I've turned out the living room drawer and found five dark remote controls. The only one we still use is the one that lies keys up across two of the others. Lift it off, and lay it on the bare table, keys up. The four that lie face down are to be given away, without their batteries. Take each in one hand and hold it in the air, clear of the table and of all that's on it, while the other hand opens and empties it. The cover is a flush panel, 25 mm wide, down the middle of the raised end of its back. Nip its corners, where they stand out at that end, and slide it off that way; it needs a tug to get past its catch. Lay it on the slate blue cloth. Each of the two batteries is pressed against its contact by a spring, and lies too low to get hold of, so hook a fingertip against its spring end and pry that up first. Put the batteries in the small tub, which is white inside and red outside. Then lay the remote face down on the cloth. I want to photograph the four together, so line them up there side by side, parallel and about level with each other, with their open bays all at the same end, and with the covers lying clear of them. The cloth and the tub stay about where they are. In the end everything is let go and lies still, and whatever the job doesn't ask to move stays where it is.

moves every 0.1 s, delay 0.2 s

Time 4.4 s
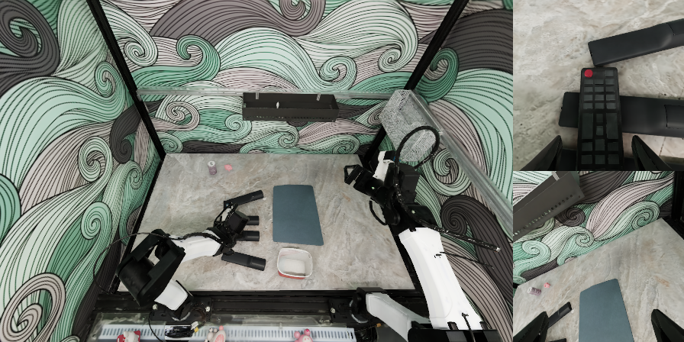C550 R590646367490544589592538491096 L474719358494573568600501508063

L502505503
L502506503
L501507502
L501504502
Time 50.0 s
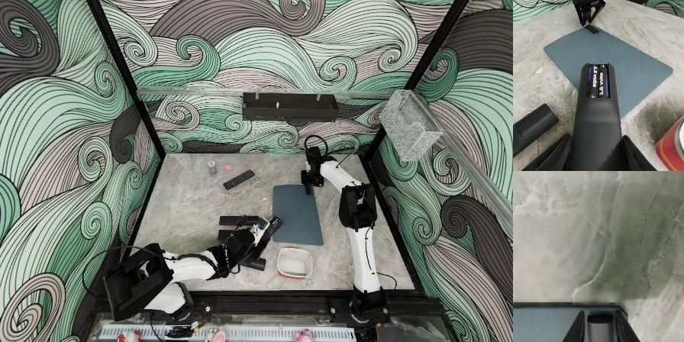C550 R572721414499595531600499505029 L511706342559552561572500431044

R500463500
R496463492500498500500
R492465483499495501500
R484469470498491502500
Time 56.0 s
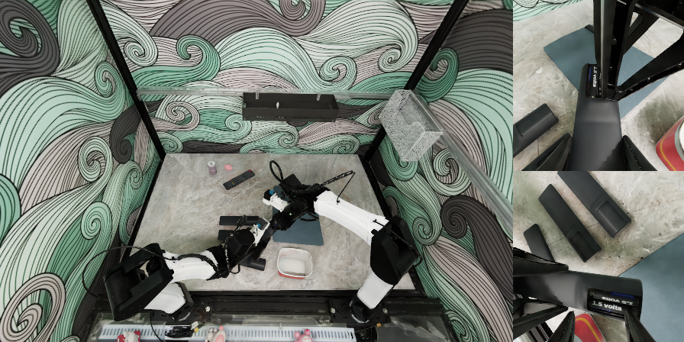C550 R526699350457590503556524580047 L511706342559552561572500431044

R502511505
R502511505
R502511505498502498500
R502509503
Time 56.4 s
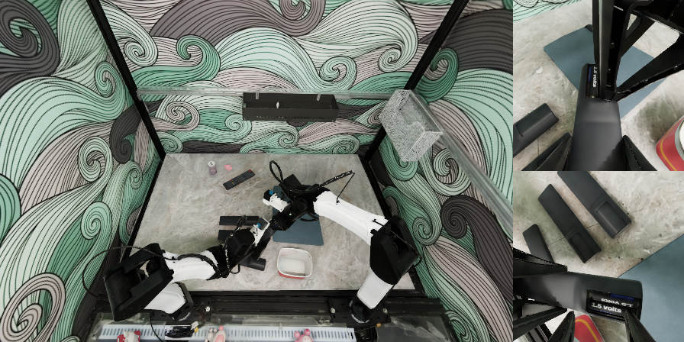C550 R526699351457590503555524580047 L510706342559552561572500431044

R502506503 L501497501
R502503502 L502495501
R502502501 L502495501
R502501501 L502495501
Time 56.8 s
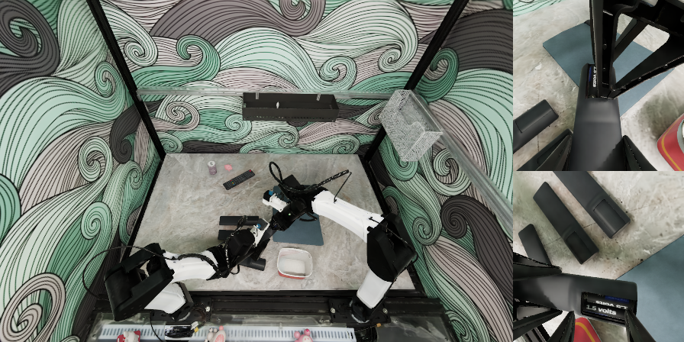C550 R526701351458591502556525579047 L510707341558554561572500431044

R502501501 L501495502
R502501501 L501495502
R502501501 L502495501
R502501501 L502495501
R502501501 L502495501
R502501501 L501495502
L502495501
R498500497498500501474 L502495501
R495500494497500502474 L502495501
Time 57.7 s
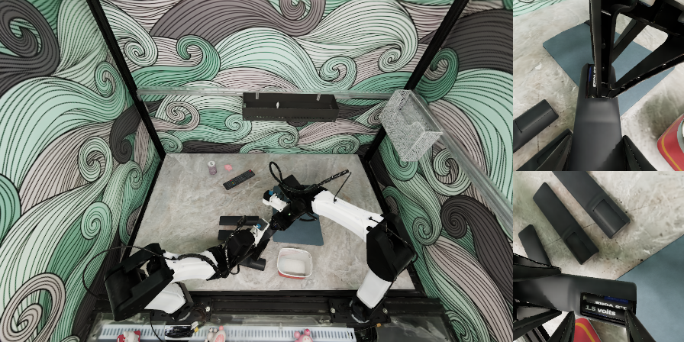C550 R526701351458591502556525579047 L510707341558554561572500431044

R491499488495499505486 L501496502
R485496482493497507500 L501495502
R483491480493497508500 L501496502
R481485478492496509500 L501496502
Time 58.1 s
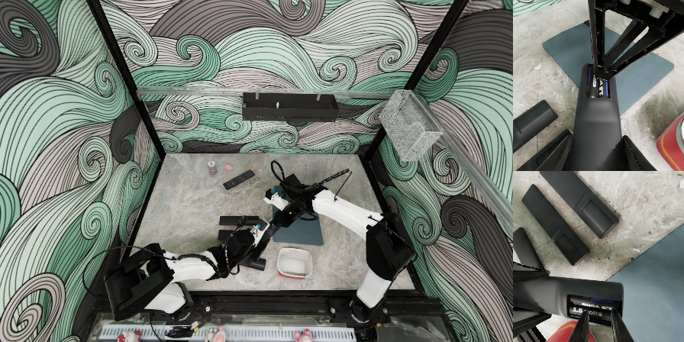C550 R528702353459591504560523576022 L510707341559554560572500430044

R479480476491495510500 L501496502
R477475474490494511500 L502496501
R475471473490494512500 L501497501
R473469472489493513500
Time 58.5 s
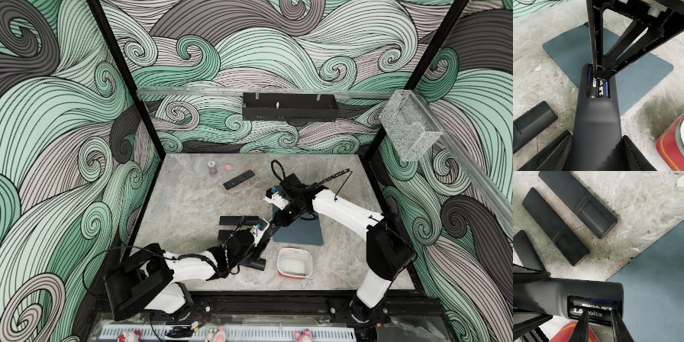C550 R528701353460591504562524575022 L510706341559552561572500430044

R472468471489492514500 L499503500
R471466471488492516500 L499506499
R476468476491492513500 L498509497497501503490
R485470485494495509500 L496513497496500505490
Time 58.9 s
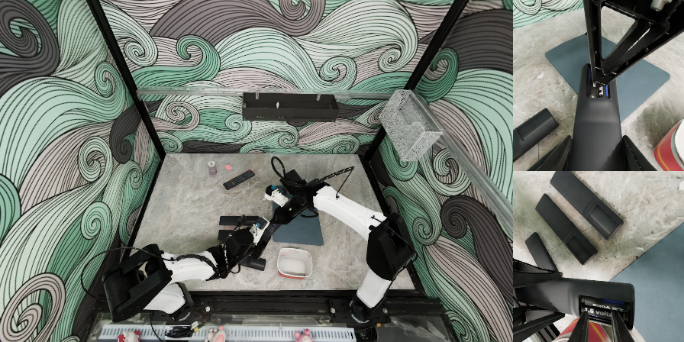C550 R525695350454589498559532574022 L511703342561548563572499431044

R488471489496496507500 L496513496496501505490
R489473491497496506500 L496513496496501505490
R491474491497497505500 L497512496496501504490
R491475491498497505500 L498509497497501503490
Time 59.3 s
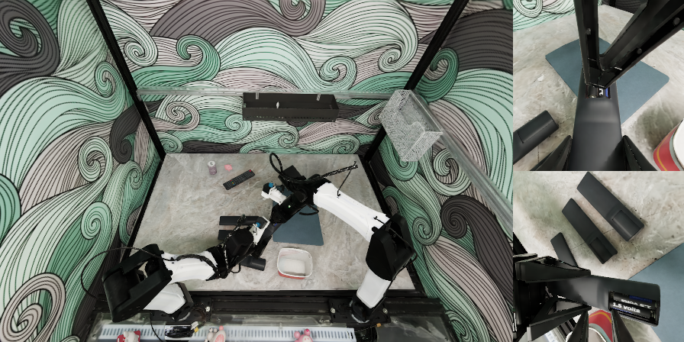C550 R522689349451587494557537574022 L511704342561549563572499431044

R492480490498497505500 L499506498
R492484490498497505500 L500504499
R492488491498497505500
R491488492499496506500
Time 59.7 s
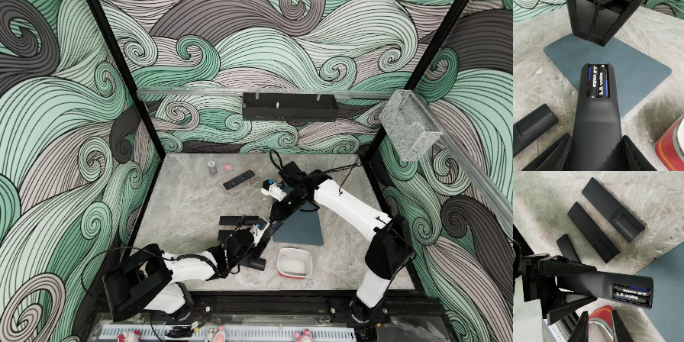C550 R522686349452587494557537573022 L510706341560552561572500430044

R491488493499496506500
R490488493499496506500
R492489494500497505500
R494492495500497504500
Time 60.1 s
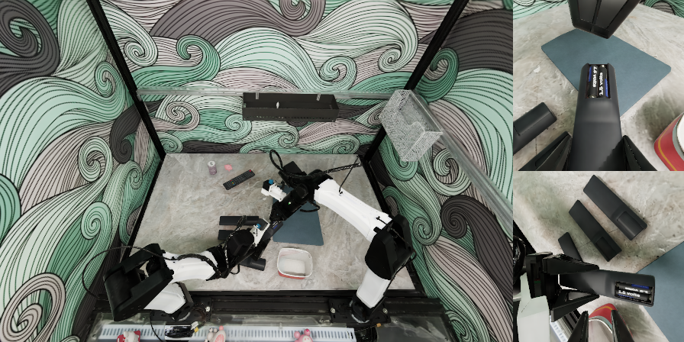C550 R522685349450586492556539573022 L511707341560553560571499430044

R496495496500498502500
R498496497
R499497499
R500498499
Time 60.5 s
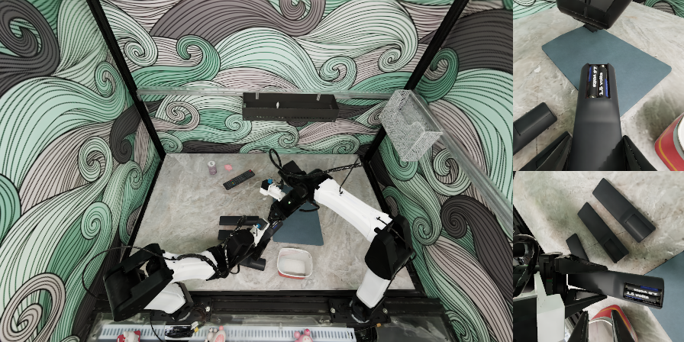C550 R520684347448585490554542573022 L510707341560553560571499430044

R501498500
R501498500
R501498500
R501498500
R501498500
R501498500
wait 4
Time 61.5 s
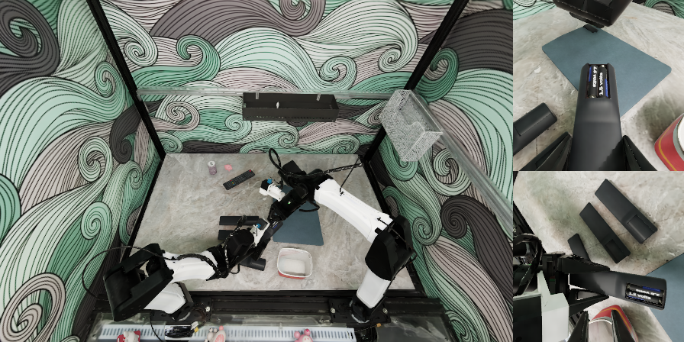C550 R520683347447585491553541574022 L511706341560552561571499430044

hold
hold
R506509504503500497525
R511516507506500495525
R512519508506500494514
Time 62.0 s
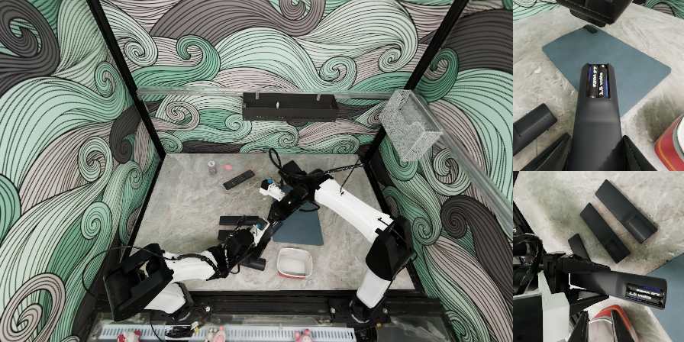C550 R520683347448585491553541574033 L511706341560552561571499430044

R511521509507501494500
R508519510507501495500
R508518510507501495500
R506514509506501496500
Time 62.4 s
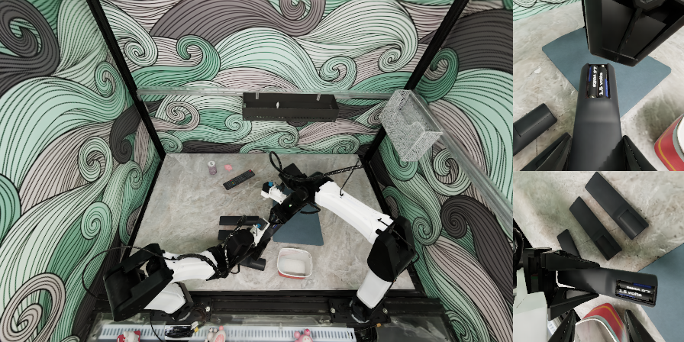C550 R523688348453588495555534576047 L511706341560552561571499430044

R505513508506500497500
R504512507505500497500
R504512506505500497500
R503512506504500497500
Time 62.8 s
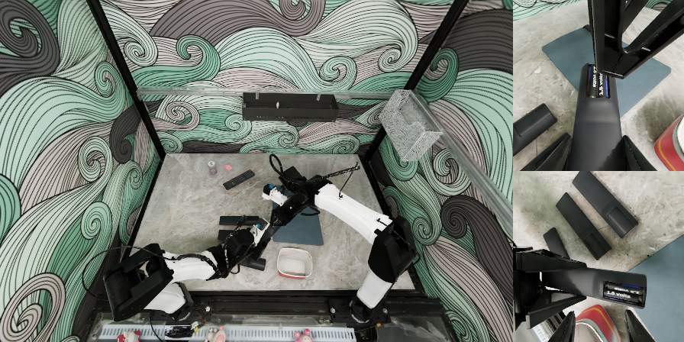C550 R525691349456590498556529577047 L511706341560552561571499430044

R503510505503501498500
R502508504
R501506503
R501505502
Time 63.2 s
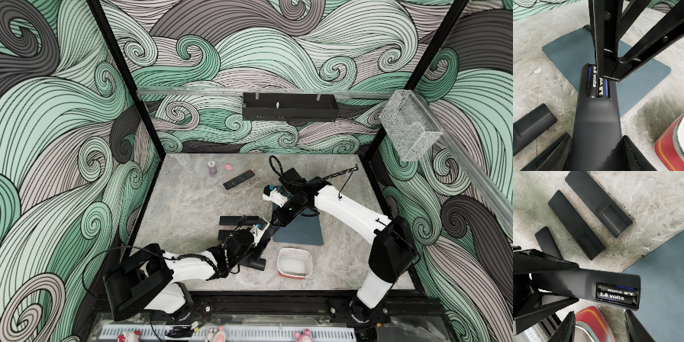C550 R526692350458591501557526578047 L511706341560552561571499430044

R501505502
R501505502
R500504502
R500502502
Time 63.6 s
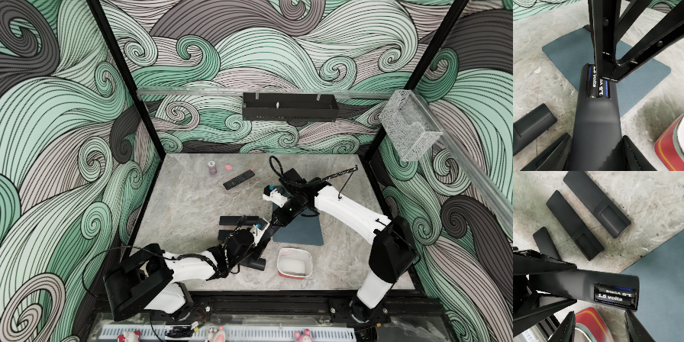C550 R526693350458591501557525578047 L511706341560552561571499430044

hold
hold
hold
hold
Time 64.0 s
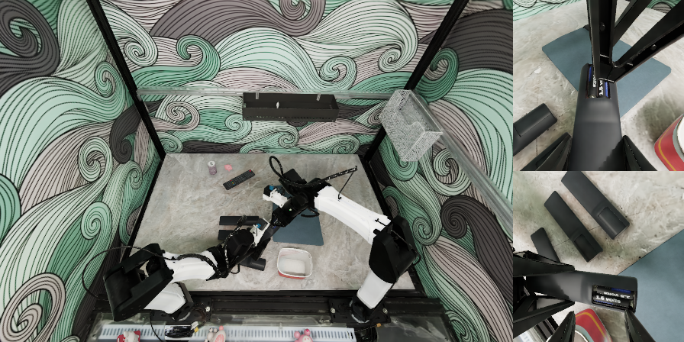C550 R526693351458591502557525578047 L511706341560552561571499430044

R501508500
R502513500
R503516501
R502510502
R500508504
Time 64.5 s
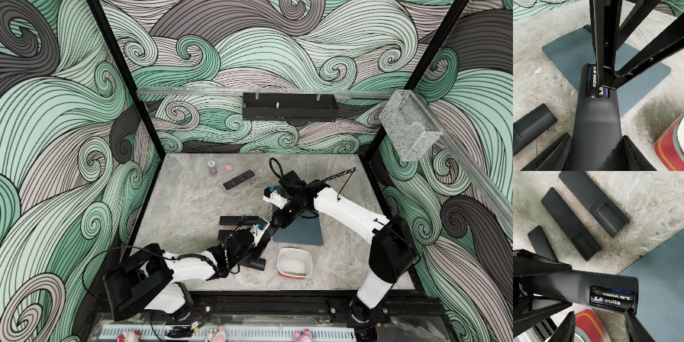C550 R527697350459591501557525578047 L511706341560552561571499430044

R499507504
R500508503
R501508503
R502509504
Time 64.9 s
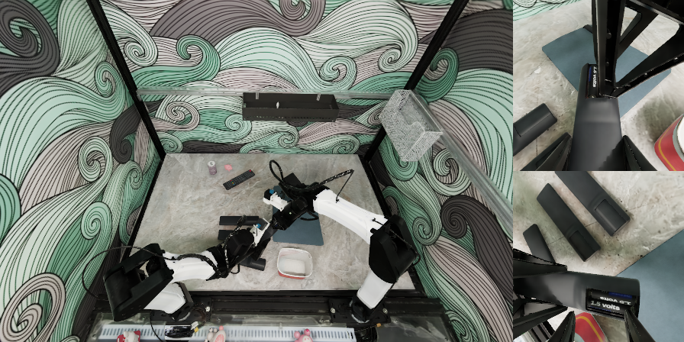C550 R527699350458591502557525578047 L511706341560552561571499430044

R502509504
R503510503
R503509503
R503508503
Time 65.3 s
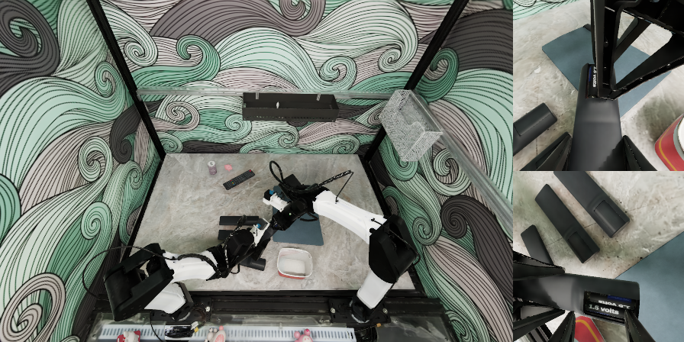C550 R526700351458591503557524578047 L510707341560553561571499430044

R503507502 L501497500
R503507502 L501498500
R503507502 L501498500
R503507502 L501498500
R502507502 L501498500
R502506500 L501498500
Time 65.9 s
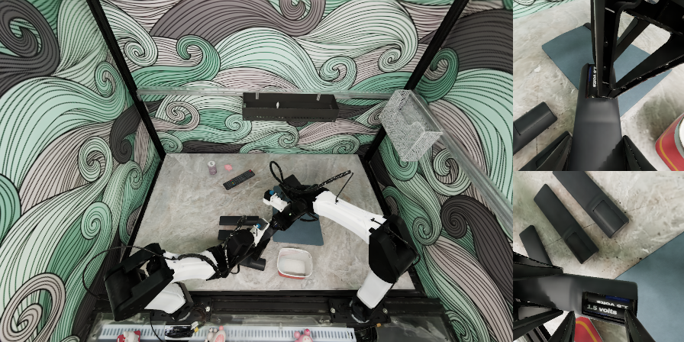C550 R527700351457590503557524579047 L510707341560553560571500430044

R502506500 L501498500
R502505500 L501497500
R502504501 L501497500
R502503501 L501496501
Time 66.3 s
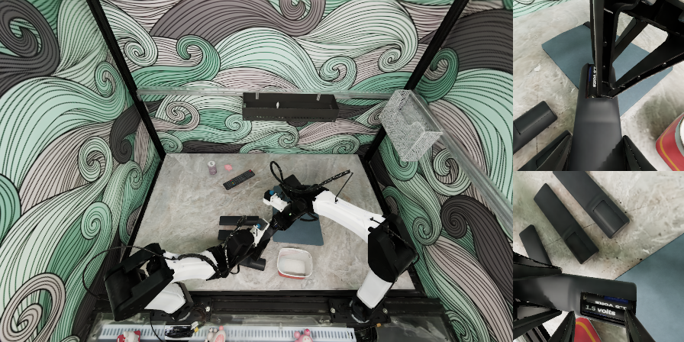C550 R526701351457590502556525579047 L510707341559554560571500430044

R503502501 L501496501
R503502501 L502495501
R503501501 L502495501
R502501501 L501495502
R502501500 L501495502
R502501500 L502495501
R502501500 L502496501
R502501500 L501496502
R502501500 L501496502
R502501500 L502496501
R502501500 L502496501
R502501500 L501496501
L501496501
R502502501502500497500 L501496501
R502503502503500496500 L501496501
R502503503504500495500 L501496501
R502504504506500494500 L502496501
R502504504505500494500 L501496501
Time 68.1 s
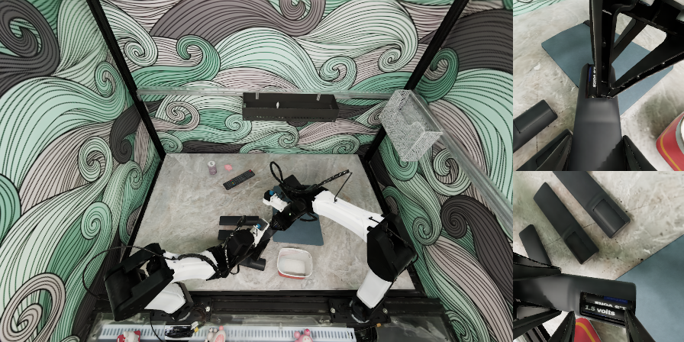C550 R526701351457590502556525579047 L510708341559554560571500430044

R503503504504500495500 L501496501
R503503504504501496500 L501497501
R503502504503501496500 L502497501
R503503504503501496500 L501497501
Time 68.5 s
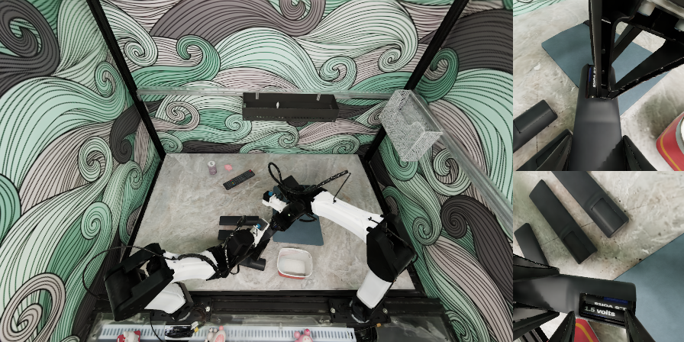C550 R526702351459591503556523579047 L510707341559554560571500430044

R503502504503501497500 L501497501
R503503504503501497500 L501497501
R503502504503501497500 L502497501
R503502504503501497500 L502497501
R503502504503501497500 L501497501
R503502504503501497500 L501497501
R503502504503501497500 L502497500
R503502504503501497500 L502497501
R499502500502501498475 L501497501
R496502496500501499475 L501497501
R490501490497500502486 L501497500
R483499481493498506500 L501498500
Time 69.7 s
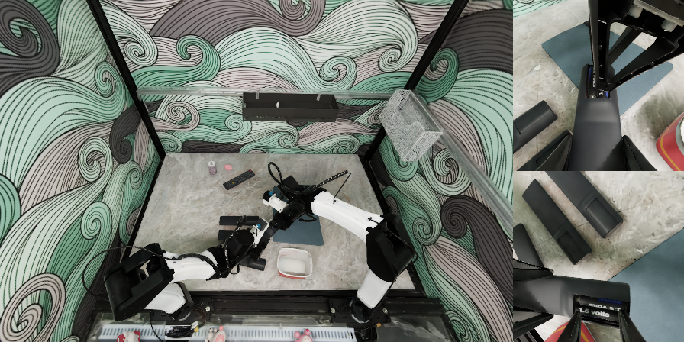C550 R528702353463593508559517579022 L510707341559553560571500430044

R482494480492498507500 L501498501
R480488478492497508500 L501498501
R478483477491497509500 L501498501
R476477475490496510500 L501498500
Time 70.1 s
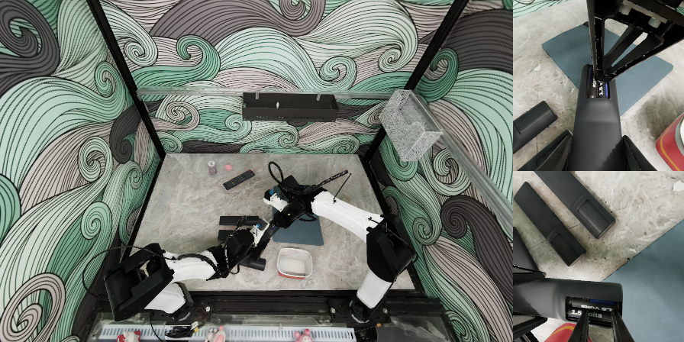C550 R528702353463593508561518577022 L510707341559553560571500430044

R474473475490495511500
R473471473489494513500
R472469473488494514500 L498505500
R470467472487493516500 L498507499498499503490
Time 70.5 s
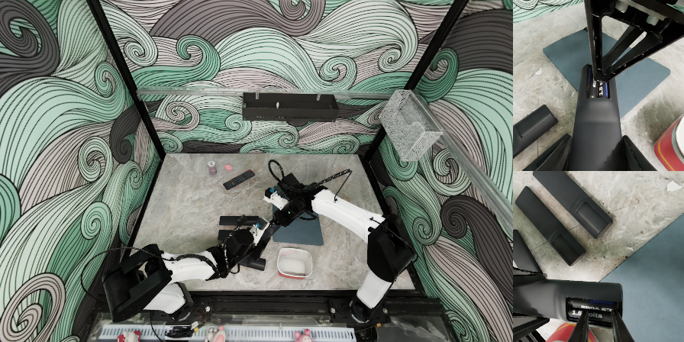C550 R529699354465593508563517576022 L511705342561550561571499430044

R469466472488492516500 L497510498498500504490
R467465472488492516500 L496513497497500505490
R466463471489492517500 L495515497496500506490
R465460472490491517500 L494516497496499506490
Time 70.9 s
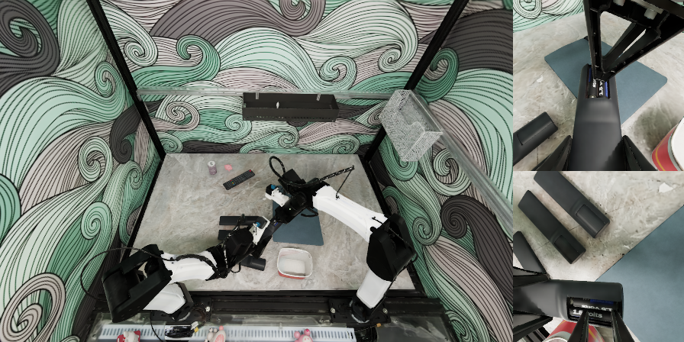C550 R529695354466594507565518574022 L512702342562547563571498430044

R466460472490491517500 L495515496496500506490
R469461474492492515500 L496513497496500505490
R475470480494494513500 L496513496496500505490
R480477484495495511500 L497512496496500504490
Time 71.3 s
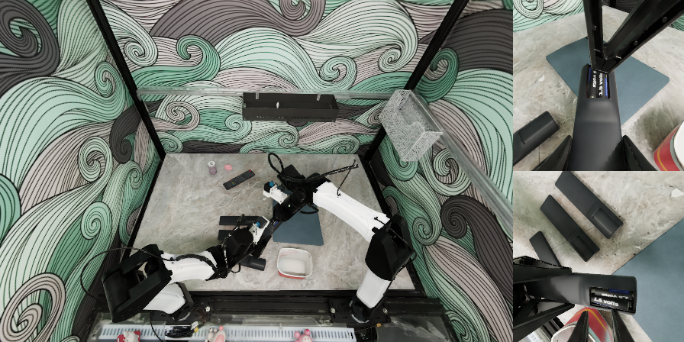C550 R525689351460592501561526575022 L511703342561548563572499431044

R480481485496495510500 L498509497497501503490
R480481487497495510500 L499505498
R479480489498496511500
R479480489498496511500
